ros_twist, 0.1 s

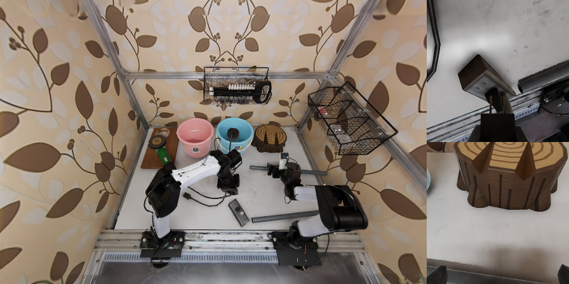R 371 -298 74, 89 2 -46, 3 -100 1, 93. L 185 -28 126, -25 -36 -90, -5 -92 38, 25. Camera -126 64 888, 63 1 -77, 0 -100 -1

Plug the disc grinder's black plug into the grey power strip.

right_twist: {linear: {x: 0.000, y: 0.000, z: 0.000}, angular: {x: 0.00, y: 0.00, z: 0.00}}
right_gripper: {position: 0.093}
left_twist: {linear: {x: -0.002, y: -0.019, z: -0.024}, angular: {x: 0.21, y: 0.43, z: 0.47}}
left_gripper: {position: 0.000}
